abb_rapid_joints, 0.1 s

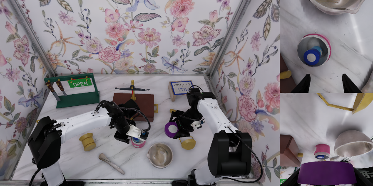R joints 1 86 67 -76 -29 81, 236 -219 133, -8 49 -87, -99 -14 1, 79. L joints -51 104 81 -57 9 59, 216 -5 95, -1 -24 -97, -93 35 -8, 54. Camera -144 -53 865, 64 0 -77, -1 -100 0
T_ROB_R: MoveAbsJ [0.6,86.3,67.2,-75.6,-29.3,81.1], vmax, fine, tool0;
T_ROB_R: g_MoveTo 79.5;
T_ROB_L: MoveAbsJ [-51.2,103.8,81.2,-56.7,9.5,59.5], vmax, fine, tool0;
T_ROB_L: g_MoveTo 53.9;

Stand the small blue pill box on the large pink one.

T_ROB_R: MoveAbsJ [0.6,86.3,67.2,-75.6,-29.2,81.1], vmax, fine, tool0;
T_ROB_R: g_MoveTo 75.5;
T_ROB_L: MoveAbsJ [-54.0,114.6,98.6,-68.8,4.2,68.5], vmax, fine, tool0;
T_ROB_L: g_MoveTo 48.8;
